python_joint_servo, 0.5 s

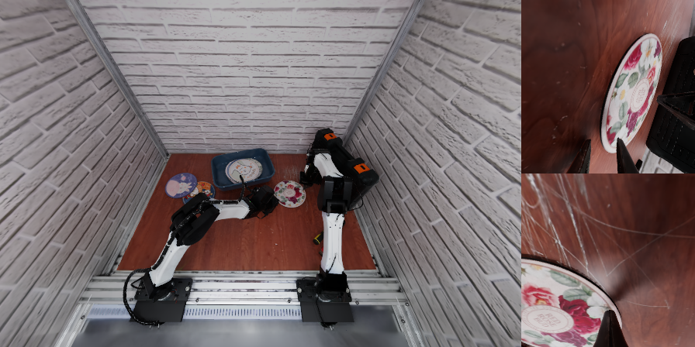R joints -3 145 129 -77 -6 6, 478 -312 26, -6 10 -99, -17 -98 -8, 0. L joints -49 134 85 7 0 -89, 383 -146 21, 48 -58 -66, 42 -50 75, 25. Camera -51 -56 804, 63 -1 -78, 1 -100 1
right.servo_j([-0.058, 2.535, 2.255, -1.336, -0.096, 0.109])
right.gripper.move(0.000)
left.servo_j([-0.858, 2.332, 1.485, 0.129, 0.009, -1.556])
left.gripper.move(0.025)

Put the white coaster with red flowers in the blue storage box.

right.servo_j([-0.059, 2.528, 2.127, -1.209, -0.096, 0.108])
left.servo_j([-0.856, 2.353, 1.457, 0.193, 0.008, -1.556])
left.gripper.move(0.026)
